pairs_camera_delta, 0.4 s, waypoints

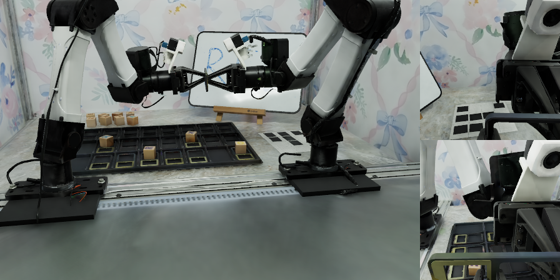R 1 -163 968, -100 5 -2, -4 -33 94, 11. L -19 -179 1024, 99 -11 2, 6 33 -94, 5. Camera 373, 0 -95 -32

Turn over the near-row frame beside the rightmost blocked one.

R: position x=+0 y=-1 z=+0 grip=+21 | L: position x=+0 y=+1 z=-2 grip=-5
